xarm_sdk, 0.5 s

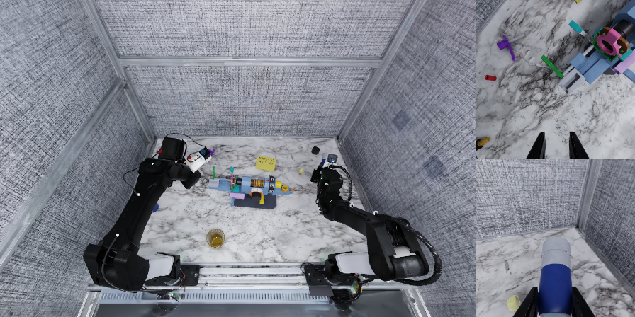R 396 -330 178, 92 -33 -21, -32 -94 5, 29. L 310 218 236, 48 -28 -83, -72 -66 -20, 22. Camera -132 55 878, 63 0 -78, 0 -100 0
right.set_servo_cartesian([395.8, -329.8, 177.5, 165.5, -77.8, -4.7])
right.set_gripper_position(260)
left.set_servo_cartesian([309.7, 217.6, 236.5, -166.6, -31.7, -54.8])
left.set_gripper_position(196)

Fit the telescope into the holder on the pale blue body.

right.set_servo_cartesian([345.6, -200.8, 207.9, 140.0, -69.7, 52.0])
right.set_gripper_position(147)
left.set_servo_cartesian([304.9, 114.3, 247.6, -159.1, -26.8, -106.3])
left.set_gripper_position(339)
